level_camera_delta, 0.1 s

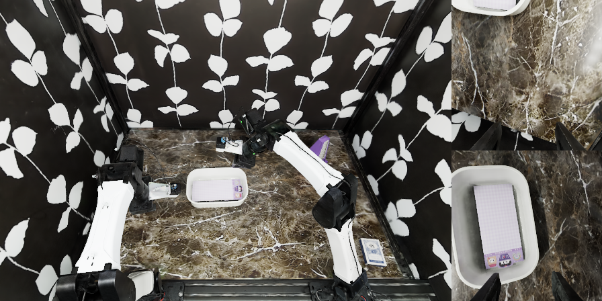R 47 685 524, -46 86 21, 10 -18 98, 51. L -238 691 355, 2 97 22, 19 21 -96, 54. Camera 878, 1 77 64, 100 -2 0

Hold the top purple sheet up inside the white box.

R496511475486487491498 L505489464489512499496
